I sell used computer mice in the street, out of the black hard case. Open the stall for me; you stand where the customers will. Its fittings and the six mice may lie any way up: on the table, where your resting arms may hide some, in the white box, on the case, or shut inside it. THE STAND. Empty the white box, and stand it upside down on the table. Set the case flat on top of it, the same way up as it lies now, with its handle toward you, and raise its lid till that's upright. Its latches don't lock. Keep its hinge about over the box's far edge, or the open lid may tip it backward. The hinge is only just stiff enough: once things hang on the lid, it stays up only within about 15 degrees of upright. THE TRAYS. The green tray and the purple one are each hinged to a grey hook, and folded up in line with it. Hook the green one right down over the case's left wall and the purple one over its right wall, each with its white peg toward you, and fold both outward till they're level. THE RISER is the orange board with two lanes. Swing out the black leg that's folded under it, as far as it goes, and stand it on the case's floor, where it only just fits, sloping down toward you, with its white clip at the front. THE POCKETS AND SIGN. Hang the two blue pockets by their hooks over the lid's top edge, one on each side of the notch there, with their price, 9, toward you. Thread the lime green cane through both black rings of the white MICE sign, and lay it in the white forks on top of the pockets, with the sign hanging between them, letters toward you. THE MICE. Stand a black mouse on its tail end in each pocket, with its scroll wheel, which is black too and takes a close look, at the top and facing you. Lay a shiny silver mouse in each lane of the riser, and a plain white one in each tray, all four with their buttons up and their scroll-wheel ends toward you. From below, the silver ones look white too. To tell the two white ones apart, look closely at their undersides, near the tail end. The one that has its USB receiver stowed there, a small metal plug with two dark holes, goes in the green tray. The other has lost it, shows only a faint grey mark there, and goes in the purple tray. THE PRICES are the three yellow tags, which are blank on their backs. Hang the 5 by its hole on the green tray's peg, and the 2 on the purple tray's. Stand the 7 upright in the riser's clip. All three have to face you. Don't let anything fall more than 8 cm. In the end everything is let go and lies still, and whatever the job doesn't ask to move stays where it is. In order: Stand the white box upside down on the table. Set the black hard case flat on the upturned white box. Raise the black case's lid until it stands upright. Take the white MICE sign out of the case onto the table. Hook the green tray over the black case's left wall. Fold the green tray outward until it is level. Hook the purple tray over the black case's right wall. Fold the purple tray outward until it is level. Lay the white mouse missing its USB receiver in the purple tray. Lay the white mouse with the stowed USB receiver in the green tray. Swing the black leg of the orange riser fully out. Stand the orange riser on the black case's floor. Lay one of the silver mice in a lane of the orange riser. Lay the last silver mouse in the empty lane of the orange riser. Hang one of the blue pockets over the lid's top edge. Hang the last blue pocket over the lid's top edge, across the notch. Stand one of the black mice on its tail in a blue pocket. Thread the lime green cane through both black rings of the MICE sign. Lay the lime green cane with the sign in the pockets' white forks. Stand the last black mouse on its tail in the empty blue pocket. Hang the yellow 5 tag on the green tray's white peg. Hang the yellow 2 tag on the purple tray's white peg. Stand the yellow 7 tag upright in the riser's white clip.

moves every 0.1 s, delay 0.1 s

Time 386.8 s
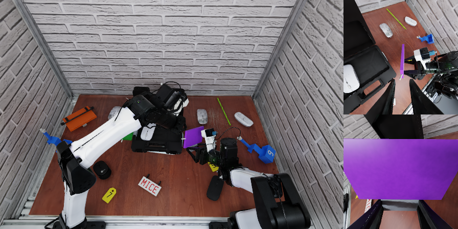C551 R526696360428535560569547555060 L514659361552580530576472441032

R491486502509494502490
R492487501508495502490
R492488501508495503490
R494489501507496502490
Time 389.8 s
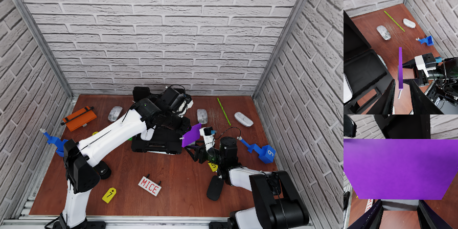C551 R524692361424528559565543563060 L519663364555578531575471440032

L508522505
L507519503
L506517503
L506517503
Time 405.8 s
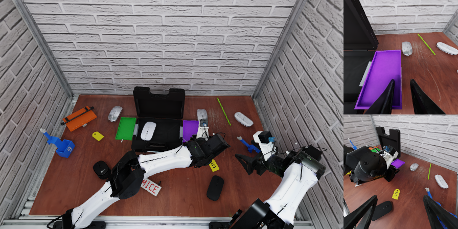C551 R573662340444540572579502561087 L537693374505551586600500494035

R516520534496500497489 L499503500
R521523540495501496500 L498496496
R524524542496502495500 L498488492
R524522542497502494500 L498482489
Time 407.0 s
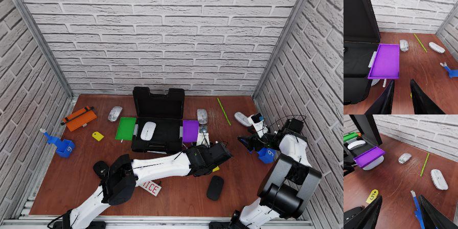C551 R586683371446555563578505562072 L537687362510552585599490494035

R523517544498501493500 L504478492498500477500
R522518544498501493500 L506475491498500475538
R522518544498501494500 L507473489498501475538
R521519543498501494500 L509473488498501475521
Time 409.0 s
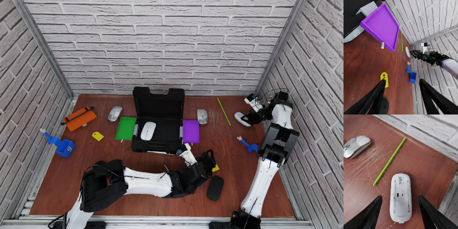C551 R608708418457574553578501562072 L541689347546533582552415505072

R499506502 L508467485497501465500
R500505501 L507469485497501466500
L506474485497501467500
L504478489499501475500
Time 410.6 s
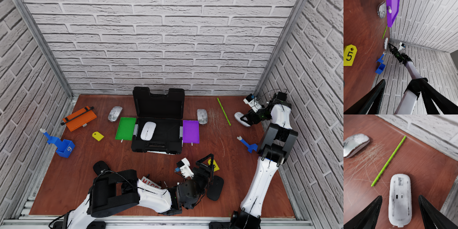C551 R608709418457574552578501562072 L545680337556500583482402512072

L500497498
L500497498
L501495499
L501495499
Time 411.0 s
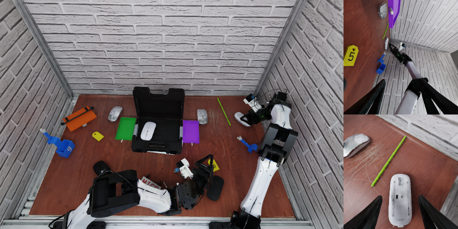C551 R608709418457574552578501562072 L545681337557500582483402512072

L501495499
L500495500
L500495500
L500495500
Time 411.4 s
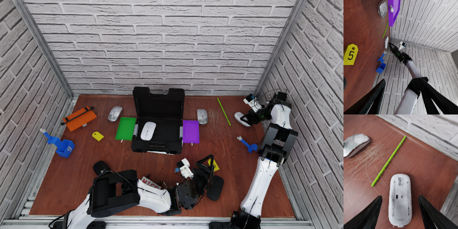C551 R608709418457574552578501562072 L545681337558500582483402513072

R495507506500501500500 L499495500
R491513511501502501500 L499496500
R491514511 L499496500
R490519511 L499496501
R491520510498503501500 L500498501
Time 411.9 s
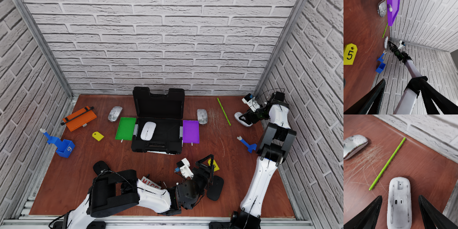C551 R606711421457573553578500562072 L545680337558500582482402512072

R493519509498503501500
R495515507499503500500
R496511507
R497509506
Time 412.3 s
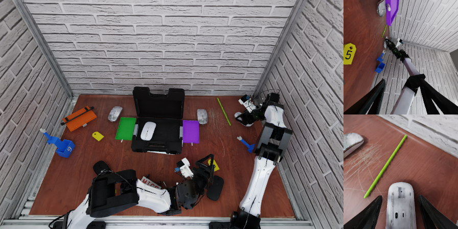C551 R604715423457573553579501561072 L545680336558500582482402512072

R497511505
R496514505
R495516505
R495513504
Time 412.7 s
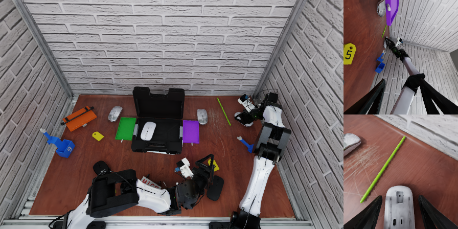C551 R603717425458573554579500561072 L545680336558500582482402512072

R497507504
R499501504
R501500503
R501500503
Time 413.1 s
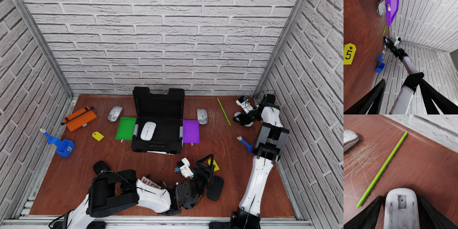C551 R602719425458574553579502561072 L545680336558500582482402512072

R501500503
R500500502
hold
hold
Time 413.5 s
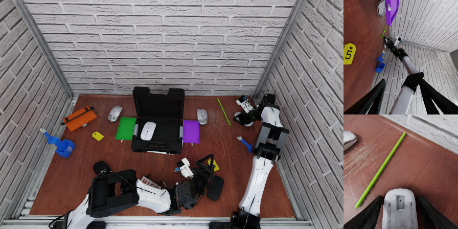C551 R602719426459573554580501560072 L545680336558500582482402512072

hold
hold
hold
hold
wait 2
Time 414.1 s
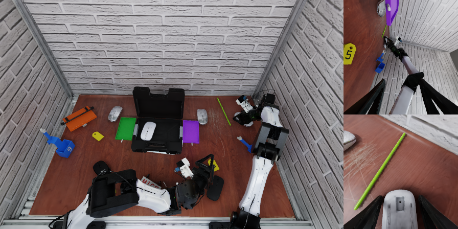C551 R602719426459574554580501560072 L545680336558500582482402512072

hold
hold
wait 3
R500498500500500500475
R500498500500500500475
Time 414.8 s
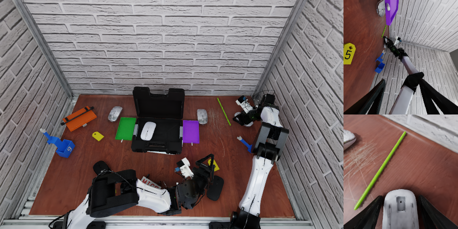C551 R602720426459574554580501560067 L545680337558499582482402512072

R500499500500500500487
R500498500500500500492
R500499500500500500492
R500498500500500500493
R500492500
R500484500
R500469500
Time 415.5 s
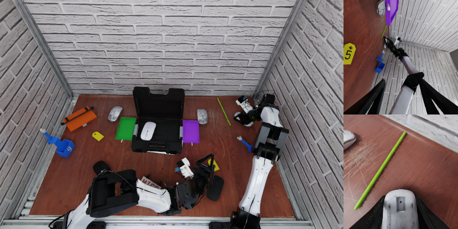C551 R602720425459574553580502560056 L545680337558500582482402512072

R501454501
R501457503
R501469502
R500483499
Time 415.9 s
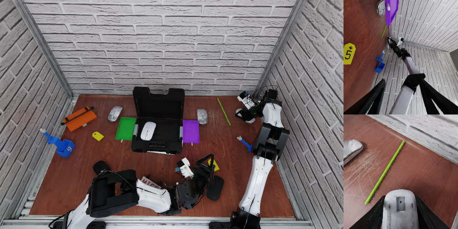C551 R602712426459574553580502560056 L545680337558500582482402512072

R500486499
R501484502
R502484503503500499490
R502484504503500499490
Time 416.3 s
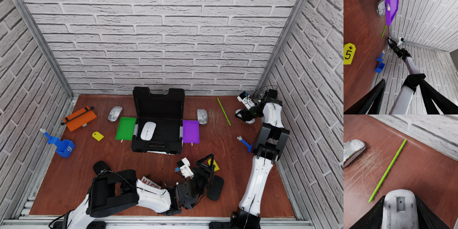C551 R602712425458575551580504560056 L545680337558500582482402512072

R502486504503500499490
R501491502
R500496499
R500497499
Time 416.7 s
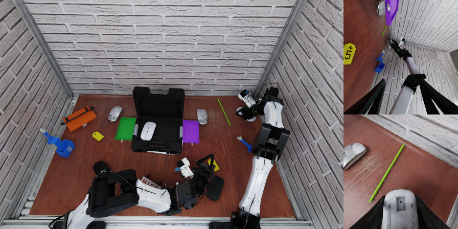C551 R602709426459574553580502560056 L545680337558500582482402512072

R500498499
hold
hold
R499501499
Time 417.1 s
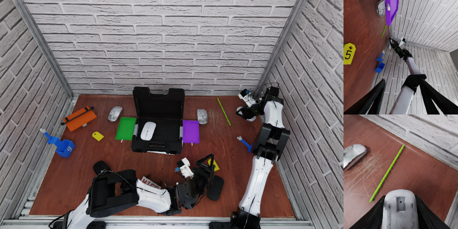C551 R602708426459574553580501560056 L545680337558500582482402512072

R499502499
R499502499
R499502499
hold
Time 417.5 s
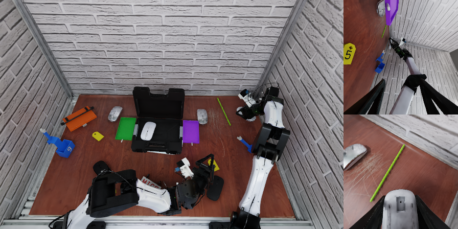C551 R602708426459574553580502560056 L545680337558500582482402512072

hold
hold
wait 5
R492495489498502506490
R484490477496505512490
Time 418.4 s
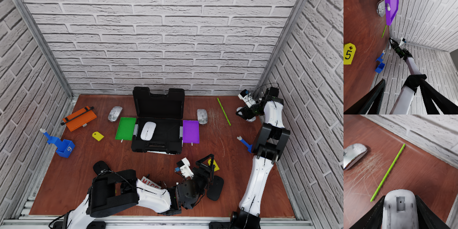C551 R602709425458574553580503560056 L545680337558500582482402512072

R484488478496505512490
R483481480498507513490
R482480481498508515490
R484489481496507514490
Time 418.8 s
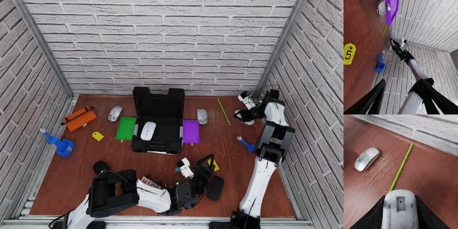C551 R596705417453572551582515555056 L545680337558500582482402512072

R483489480495507516490
R482488478495508517490
R485493479495507515490
R484489478495508516490
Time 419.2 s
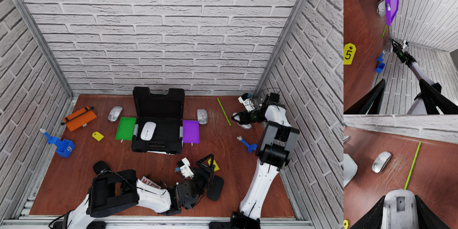C551 R589701408446568550582530548056 L545680337558500582482402512072

R484486478495509518490
R487491481495508515490
R485489480495508517490
R483488478494509518490
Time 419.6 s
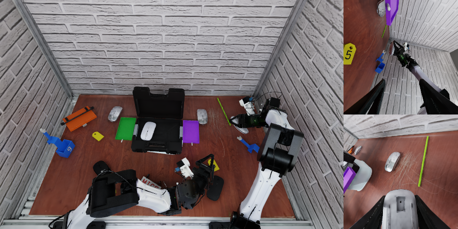C551 R584697400441563550581543540056 L545680337558500582482402512072

R478489470492510521490
R477487469492511523490
R477486472492511523490
R478486474492511524490
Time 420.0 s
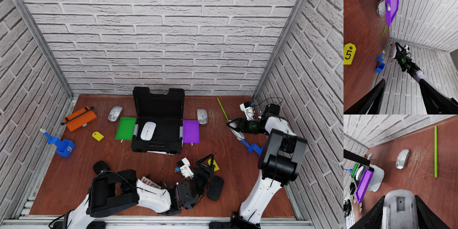C551 R577694389435556552575560528056 L545680337558500582482402512072

R478488475492511524490
R478489475491511524490
R477489476491511524490
R478489478492511524490
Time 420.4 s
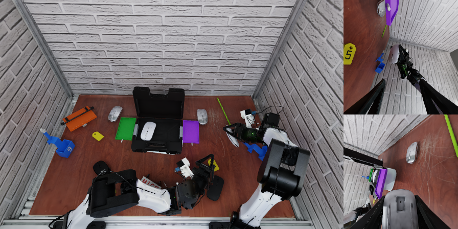C551 R569690379431547555563577514056 L545680337558500582482402512072

R477489479492511524490
R478489480492510524490
R485491491495507518490
R487491493495506516490
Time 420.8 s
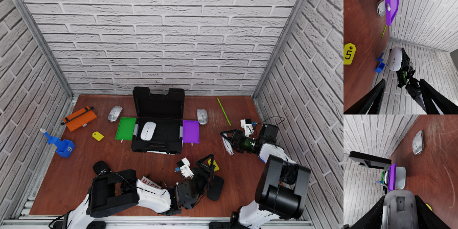C551 R562688369429536560545589500056 L545680337558500582482402512072

R488493494496506515490
R486495490495506514490
R490495495496504511490
R493494499498503509490
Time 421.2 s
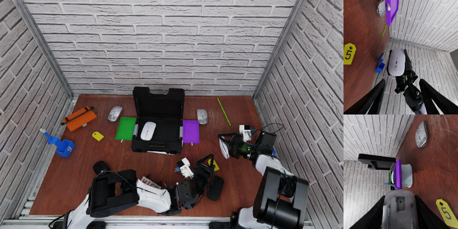C551 R557686364428530563532594492055 L545680337558500582482402512072

R495496500498503508490
R493499497497503507490
R493499497498503507490
R494498499498503506490
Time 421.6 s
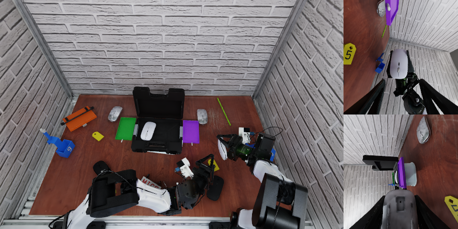C551 R555684362428526565525596489055 L545680337558500582482402512072

R495499499498503506490
R496499500498503505490
R498499501499503503490
R500501503
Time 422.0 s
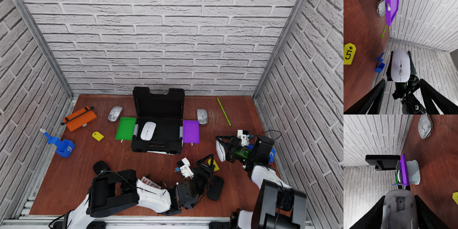C551 R552683360428523565518597486055 L545680337558500582482402512072

R502502505
R502504506
R502504505
R502505505
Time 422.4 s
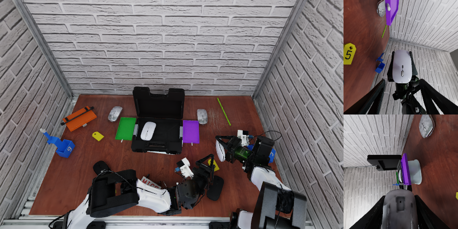C551 R552682360428522566517598486055 L545680337558500582482402512072

R502505505
R502506504
R502505502
R501503501
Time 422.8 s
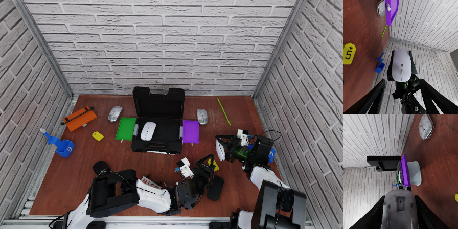C551 R552683361429522567517598486055 L545680337558500582482402512072

hold
hold
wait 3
L506500508501500499500
L511501516
